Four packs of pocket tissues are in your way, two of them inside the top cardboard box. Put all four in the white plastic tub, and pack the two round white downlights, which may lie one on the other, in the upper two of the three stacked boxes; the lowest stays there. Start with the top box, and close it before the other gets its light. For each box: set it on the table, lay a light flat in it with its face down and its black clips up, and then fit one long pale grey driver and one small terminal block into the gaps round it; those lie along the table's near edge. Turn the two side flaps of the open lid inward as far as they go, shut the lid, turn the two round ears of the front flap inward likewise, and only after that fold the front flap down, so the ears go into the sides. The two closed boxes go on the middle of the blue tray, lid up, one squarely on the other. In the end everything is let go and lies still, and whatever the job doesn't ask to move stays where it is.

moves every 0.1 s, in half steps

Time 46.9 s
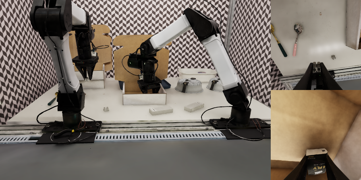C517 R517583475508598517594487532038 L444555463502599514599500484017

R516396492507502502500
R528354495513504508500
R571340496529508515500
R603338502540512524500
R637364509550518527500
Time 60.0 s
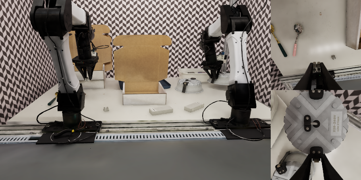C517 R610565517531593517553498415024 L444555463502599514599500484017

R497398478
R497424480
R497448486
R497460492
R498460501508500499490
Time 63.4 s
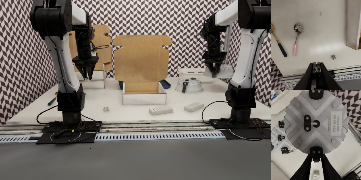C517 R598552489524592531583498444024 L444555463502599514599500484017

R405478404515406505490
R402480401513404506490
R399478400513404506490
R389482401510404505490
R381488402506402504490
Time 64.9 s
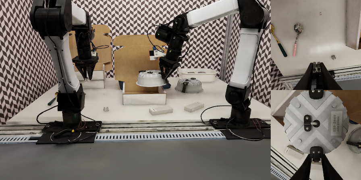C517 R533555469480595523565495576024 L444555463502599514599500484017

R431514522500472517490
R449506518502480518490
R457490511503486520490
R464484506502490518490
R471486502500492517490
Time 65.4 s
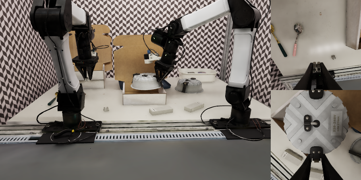C517 R527559472477595522557495582024 L444555463502599514599500484017

R474488498499492515490
R474488498497492516490
R475488496496492514490
R480490497498494511490
R484490497499496509490
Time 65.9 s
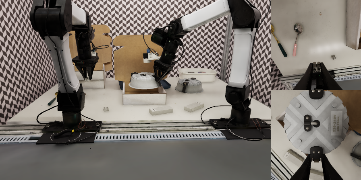C517 R525559472472594520555498583024 L444555463502599514599500484017

R489492500500498506490
R494494500
R496494501
R499494503
R501496502
R501496502
R501496502
R501496502
R501496502
R501496502
R501496502
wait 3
R499514509
R496530518
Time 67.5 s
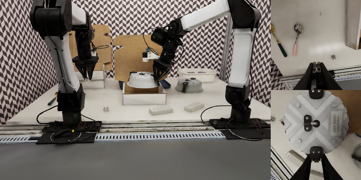C517 R524558473470593520555500584024 L444555463502599514599500484017

R496548525
R498566524
R503578520
R506580517494498496490
R505574513
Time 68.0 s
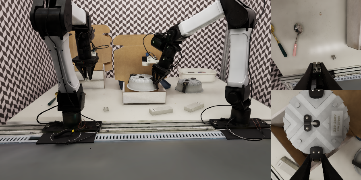C517 R523565479469592523556498583024 L444555463502599514599500484017

R504578505495498498490
R506580494492498494490
R508580480489496493490
R513572476486496490490
R516568473485498488490
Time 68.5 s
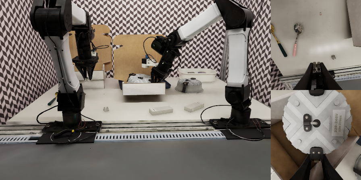C517 R521568482465590527555496583024 L444555463502599514599500484017

R516564473483498489490
R517562471483498489490
R519562470483498489490
R519560470483500487490
R519556470483500487490
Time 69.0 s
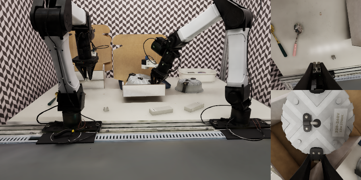C517 R521570482465590527555496584024 L444555463502599514599500484017

R520552472483500487490
R520546474483500489490
R519536476486500490490
R517532477488500491490
R516528480488500491490
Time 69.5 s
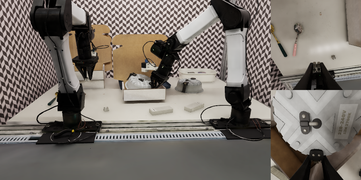C517 R522573481466591524554498584024 L444555463502599514599500484017

R516524480490500491490
R515520482491502493490
R507506491
R508500497
R508500497
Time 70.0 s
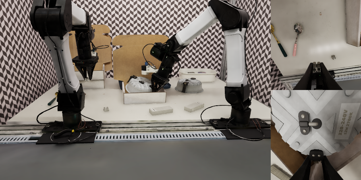C517 R522576479468592521554500584024 L444555463502599514599500484017

R508498493495502491490
R508496487491500486490
R509494482486500479490
R507492483486500477490
R504490482488500477490
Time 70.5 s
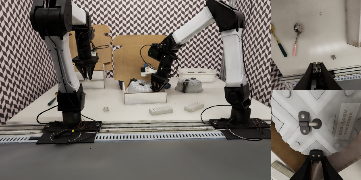C517 R523576477475596515554502584024 L444555463502599514599500484017

R503486484488500479490
R500488483489498481490
R498488482490498482490
R496488482492496484490
R495488480493496486490
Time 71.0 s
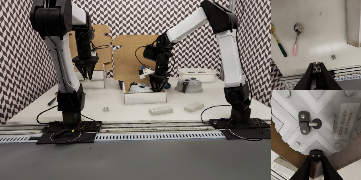C517 R524576474488599507556501583024 L444555463502599514599500484017

R495490480496496489490
R495490480497496492490
R493490481499496496490
R492490482
R490490478499492498490
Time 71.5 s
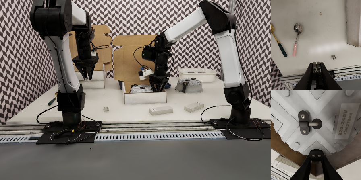C517 R525576472493600505558500581024 L444555463502599514599500484017

R491490474499492498490
R490490472499490498490
R491490469498490501490
R492492471498490501490
R493490475496490501490
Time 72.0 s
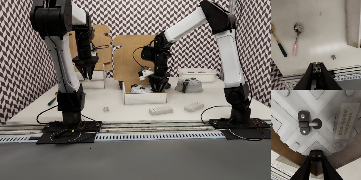C517 R525576471494600506559499581024 L444555463502599514599500484017

R492490477496488501490
R493490479496488501490
R493490479496488501490
R493490479498488501490
R493490481498490501490
R493490487499492503490
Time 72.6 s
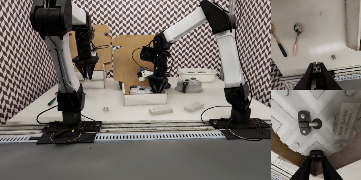C517 R524576468495600504556499583024 L444555463502599514599500484017

R495490498
R495490504
R496490506
R494490506
R492492507502502506490
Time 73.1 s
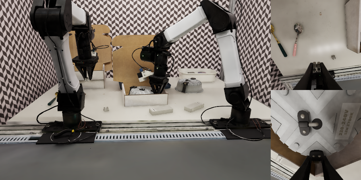C517 R525576467496600502553500585024 L444555463502599514599500484017

R493492509504504505490
R491494512504504505490
R494494513504504505490
R494494513506504504490
R494494513505502502490
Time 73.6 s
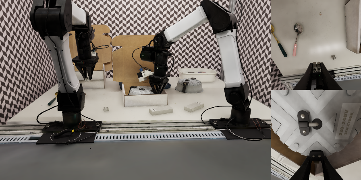C517 R525576466495600502553502585024 L444555463502599514599500484017

R493496511
R497498510
R497498510
R497498510
R497498510
R496498508
R496498508
R496498506
R496500506
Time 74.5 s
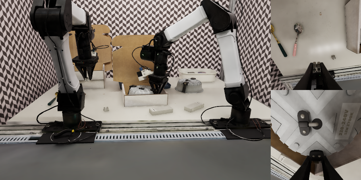C517 R524575467494600502554501584024 L444555463502599514599500484017

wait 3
R502504499
R502504499
R505504509
R509504520
R510506528
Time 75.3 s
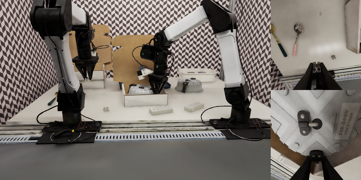C517 R524574468493600504554501584024 L444555463502599514599500484017

R511510532
R509514525
R507516519
R503514509
R501510504
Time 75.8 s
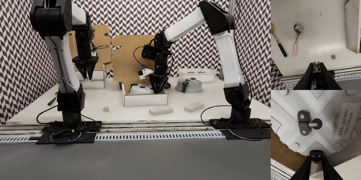C517 R525575473494600504555500584024 L444555463502599514599500484017

R501508502
R501508502
R501508502
R501508502
R501506502
R502504499
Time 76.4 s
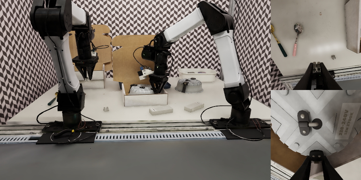C517 R525576474494600503554500584024 L444555463502599514599500484017

R502504499
hold
hold
hold
R504502499
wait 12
R501502497500502500514
R501502497500502500511
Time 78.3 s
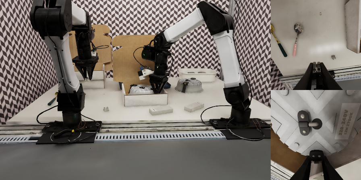C517 R525576474493600503554501584029 L444555463502599514599500484017

R501502497500500500509
R503502497
R505502496
R505502496
R503476497
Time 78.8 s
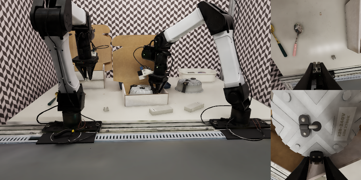C517 R524576475492600504554501584034 L444555463502599514599500484017

R505450496
R502414489500496500500
R499384485501492502500
R488390449504466511538
R484410412504442518538
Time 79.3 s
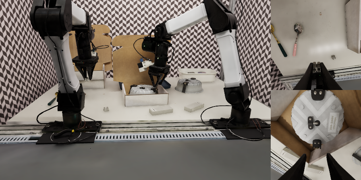C517 R525564473492600504549500587061 L444555463502599514599500484017

R480446363504412524521
R471472339503394527500
R463486341502390531500
R452484358504392537500
R453500396504414535500
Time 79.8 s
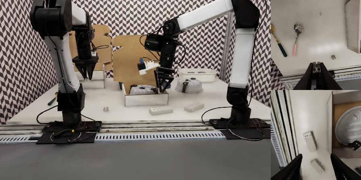C517 R524562443482598495491503600071 L444555463502599514599500484017

R456516424502434531500
R464522458500458525500
R467516478501474521500
R466496488500484519500
R469486490502488516500
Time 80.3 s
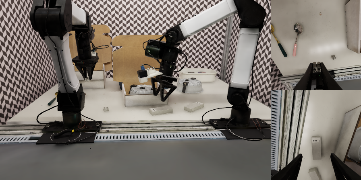C517 R522568437477597492472502596071 L444555463502599514599500484017

R473484488499490515500
R478486486498490511500
R483486487497492510500
R483486487497492510500
R485488488499494509500
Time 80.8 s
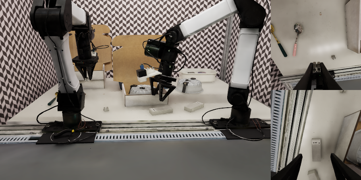C517 R520568436474596491469501595071 L444555463502599514599500484017

R487488492498496507500
R492490496
R496490501
R497492503
R497494503
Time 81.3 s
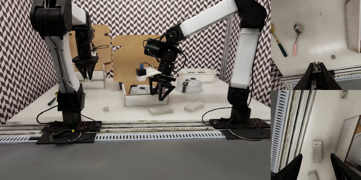C517 R519567435473596489468501595071 L444555463502599514599500484017

R497496503
R497496503
R497496503
R499496503
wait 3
R498530501
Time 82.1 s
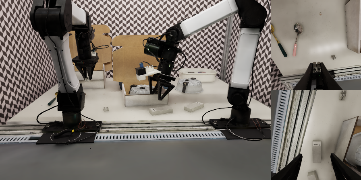C517 R519567436472595490468501595071 L444555463502599514599500484017

R496558499
R496582499
R501600497
R499588498
R497570499
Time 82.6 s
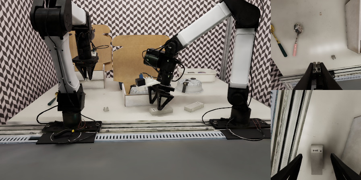C517 R519577435472595489468501595071 L444555463502599514599500484017

R496544501
R499532498
R505526496
R509526495
R513528493497502492500
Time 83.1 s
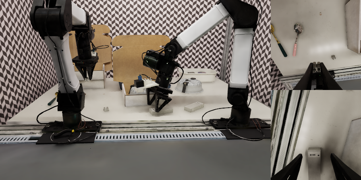C517 R516580436469595491468498595071 L444555463502599514599500484017

R514528493497502492500
R514524493497502492500
R509514495
R502504499
hold
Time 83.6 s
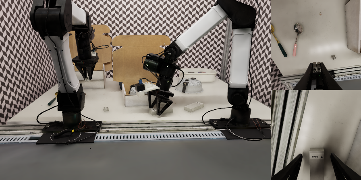C517 R518583435472595490468501595071 L444555463502599514599500484017

hold
hold
R501502502502500499460
R500502500502500499460
R502502499500500500460
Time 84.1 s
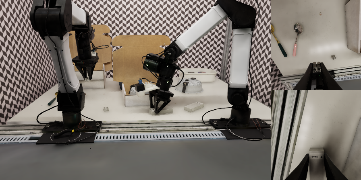C517 R518583436472595490468500595035 L444555463502599514599500484017

R502500499500500500465
R502502499500498500466
R502502499500498500466
R502474499
R502446499
R487404517501504496490
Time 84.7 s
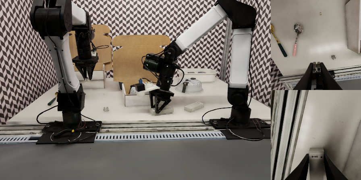C517 R519581435474596490468502595035 L444555463502599514599500484017

R466364535502510493490
R430366573504520488490
R425400594502528474490
R441450603498536463490
R459470606496542459490
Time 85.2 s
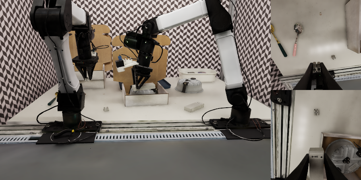C517 R498561452478597496480499598035 L444555463502599514599500484017

R481486585499538466490
R492498568502532474490
R514516535500522481490
R519522519499514485490
R519512510499508492490
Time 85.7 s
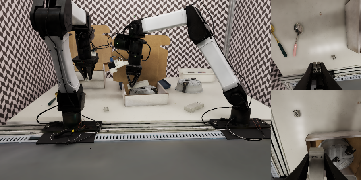C517 R493563462488599500495499600035 L444555463502599514599500484017

R513504508500504494490
R512502509
R511500507
R511500507
R509498507
R508498506
R504496505
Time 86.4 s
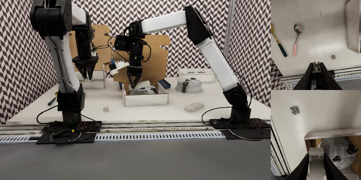C517 R495564463491600499496500600035 L444555463502599514599500484017

R499494504
R497492503
R496494501
R498496501
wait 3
R500510500499500503490
R503520501
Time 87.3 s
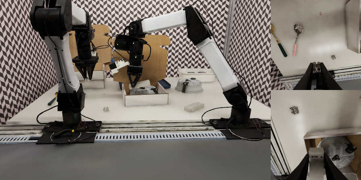C517 R495564463491600500496500600035 L444555463502599514599500484017

R503532503497498503490
R503538501
R498534501496498508490
R495534498495498510490
R492532494493498511490
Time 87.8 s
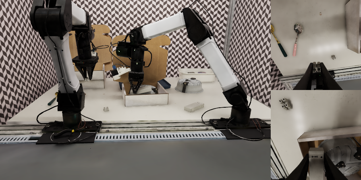C517 R497571464492600498498502600035 L444555463502599514599500484017

R490526495492498513490
R489522493491500516490
R491524493488500519490
R492522494488502519490
R490514495488502521490
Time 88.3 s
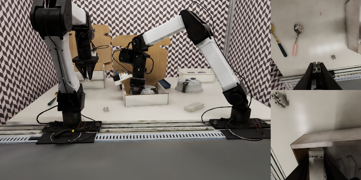C517 R498578463488599491501510600035 L444555463502599514599500484017

R486504496490502520490
R490506497491504518490
R495506498494502513490
R499506498497502510490
R501506497498502505490
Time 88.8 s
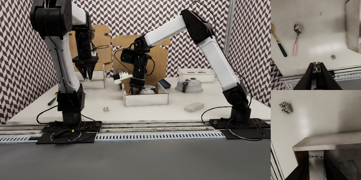C517 R496578463481597487501513599035 L444555463502599514599500484017

R502506499
R504506499
R504506499
R504506499
R504506499
